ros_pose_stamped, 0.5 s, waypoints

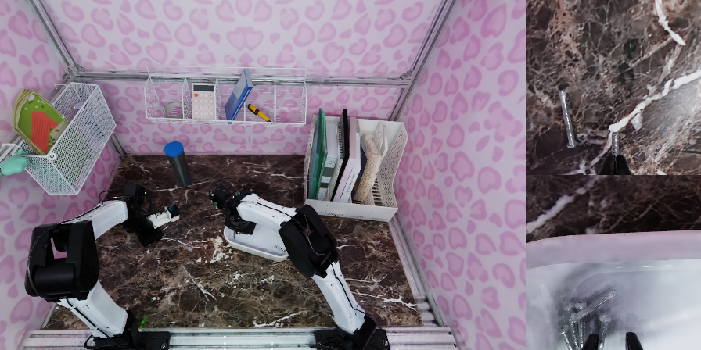R 362 10 24, 28 -5 -96, -35 -94 -5, 18. L 319 303 29, 13 -16 -98, -80 -60 -1, 3. Camera -107 -46 876, 64 -1 -77, -1 -100 1
right_pose: {position: {x: 0.3615, y: 0.0100, z: 0.0238}, orientation: {x: -0.973, y: 0.179, z: -0.143, w: 0.001}}
right_gripper: {position: 0.0181}
left_pose: {position: {x: 0.3186, y: 0.3033, z: 0.0294}, orientation: {x: 0.888, y: -0.448, z: 0.093, w: 0.044}}
left_gripper: {position: 0.0026}

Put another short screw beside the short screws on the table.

right_pose: {position: {x: 0.3635, y: 0.0120, z: 0.0158}, orientation: {x: -0.973, y: 0.179, z: -0.145, w: 0.004}}
right_gripper: {position: 0.0188}
left_pose: {position: {x: 0.3146, y: 0.3033, z: 0.0154}, orientation: {x: 0.889, y: -0.446, z: 0.085, w: 0.050}}
left_gripper: {position: 0.0000}
